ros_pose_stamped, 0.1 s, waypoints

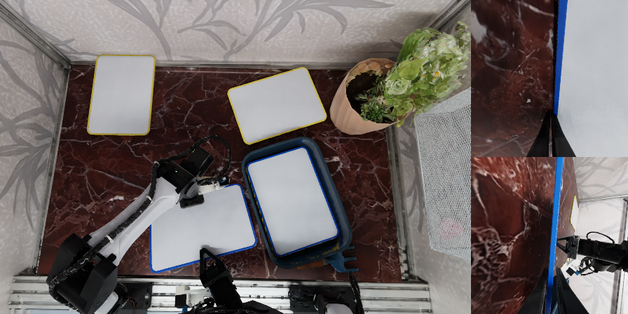R 133 41 93, 71 50 -49, 47 19 86, 13. L 303 95 13, -6 0 -100, -96 -26 6, 0. Camera 252 -37 828, 20 0 -98, 2 -100 0
right_pose: {position: {x: 0.1327, y: 0.0414, z: 0.0935}, orientation: {x: 0.443, y: 0.742, z: 0.459, w: 0.208}}
right_gripper: {position: 0.0128}
left_pose: {position: {x: 0.3032, y: 0.0946, z: 0.0132}, orientation: {x: 0.793, y: -0.608, z: -0.024, w: 0.021}}
left_gripper: {position: 0.0000}

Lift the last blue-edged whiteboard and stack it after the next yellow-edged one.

right_pose: {position: {x: 0.1306, y: 0.0468, z: 0.0971}, orientation: {x: 0.438, y: 0.723, z: 0.491, w: 0.211}}
right_gripper: {position: 0.0013}
left_pose: {position: {x: 0.3010, y: 0.0957, z: 0.0139}, orientation: {x: 0.790, y: -0.611, z: -0.043, w: 0.032}}
